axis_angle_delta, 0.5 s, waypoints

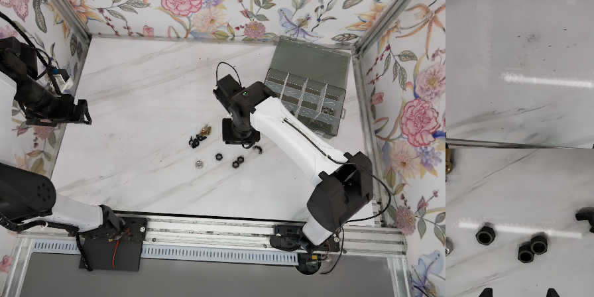R 275 -69 126, -1 7 -100, 7 -100 -7, 38. L 280 403 198, -1 0 -100, 10 -100 0, 95. Camera 30 -35 792, 31 1 -95, 5 -100 0

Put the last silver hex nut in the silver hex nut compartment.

right position: -4.8 11.8 -4.1; rotation: -0.59 -0.13 0.79 5.7; gripper: 3.9
left position: 0.0 0.0 0.0
